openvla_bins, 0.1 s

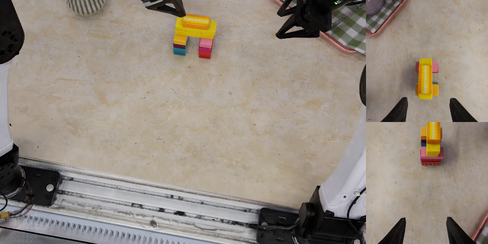R 206 -204 710, -56 24 80, 17 -91 39, 52. L -2 -248 706, 57 36 74, -16 93 -32, 52. Camera 717, 1 -40 -92

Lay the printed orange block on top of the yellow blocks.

128 128 128 128 128 128 153 121 131 128 128 128 128 150
